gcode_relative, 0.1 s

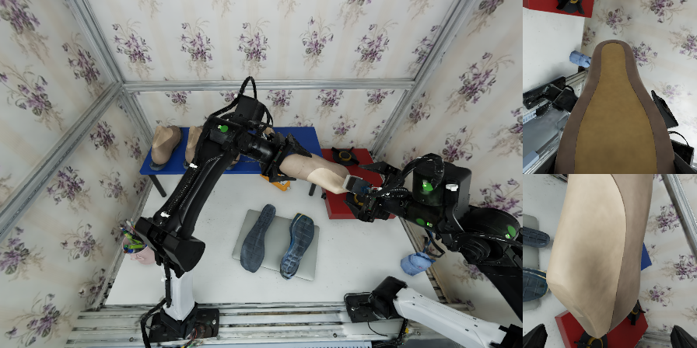R 226 -187 365, 79 37 -48, 61 -39 69, 94. L 287 -49 385, -15 -89 -42, 24 -45 86, 75. Camera -74 83 789, 64 -6 -76, -8 -100 1

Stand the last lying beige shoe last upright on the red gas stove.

T1 G91 G1 X-0.1 Y0.0 Z-0.5 A0.0 B0.0 C0.0 S94.6
T2 G91 G1 X1.4 Y-15.0 Z-5.9 A0.1 B2.8 C1.8 S33.8
